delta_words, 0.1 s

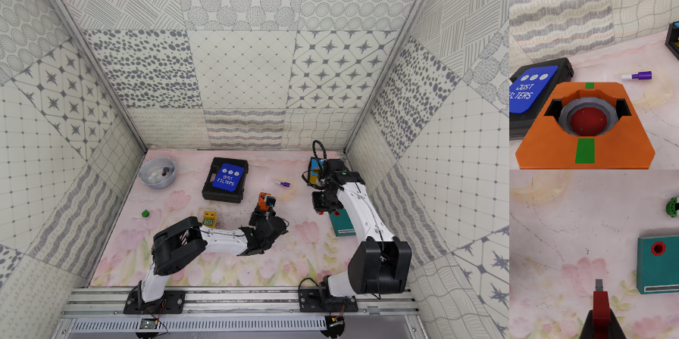R 263 728 396, 0 99 17, 100 0 0, 11. L 39 773 429, 2 30 95, 97 23 -10, 38. Camera 878, 0 78 63, 100 -1 0

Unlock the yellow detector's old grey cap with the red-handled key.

R right 0 close 11 L right 30 up 3 near 13 tipaway 8 ccw 5 tipright 8 close 11
